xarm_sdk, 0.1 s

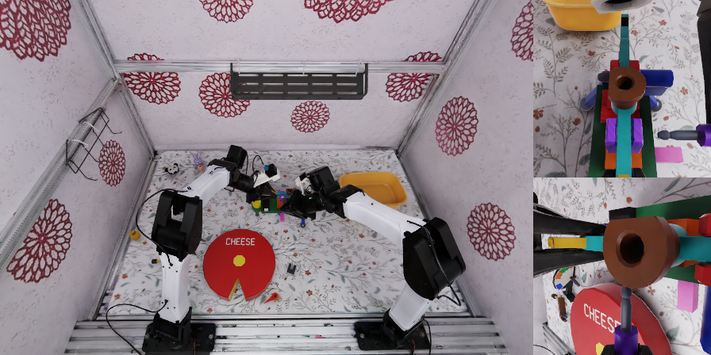R 346 -9 142, 23 68 -70, -2 -71 -70, 12. L 414 32 134, -1 -83 -55, -100 -1 4, 7. Camera -129 61 885, 64 -1 -77, -1 -100 0
right.set_servo_cartesian([345.6, -9.2, 141.6, -134.7, -8.6, -10.4])
right.set_gripper_position(116)
left.set_servo_cartesian([413.6, 32.0, 133.5, 175.5, -56.3, -85.5])
left.set_gripper_position(69)

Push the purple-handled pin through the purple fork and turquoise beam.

right.set_servo_cartesian([346.8, -8.3, 141.8, -134.3, -9.1, -10.0])
right.set_gripper_position(0)
left.set_gripper_position(0)
